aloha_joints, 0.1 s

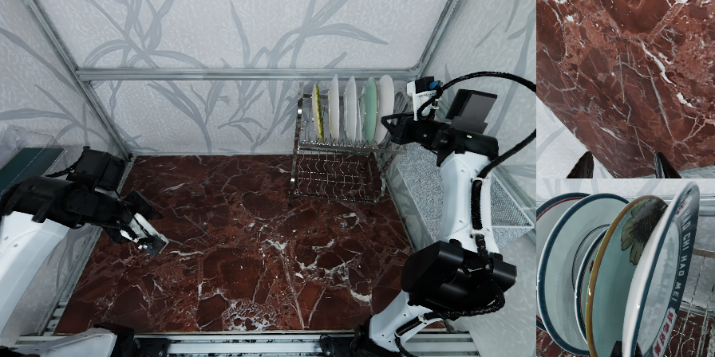R joints -23 102 112 -38 -47 -11, 482 -378 400, 84 44 -32, 40 -90 -17, 6. L joints -11 73 84 -79 9 118, 249 228 265, 31 -22 -92, -68 62 -38, 40. Camera -49 -59 799, 64 0 -77, 0 -100 0
[-0.199, 1.267, 1.470, -1.387, 0.151, 2.068, 0.43, -0.401, 1.780, 1.952, -0.669, -0.829, -0.191, 0.06]

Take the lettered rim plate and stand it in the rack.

[-0.199, 1.267, 1.470, -1.387, 0.151, 2.068, 0.43, -0.403, 1.739, 1.871, -0.589, -0.812, -0.188, 0.00]
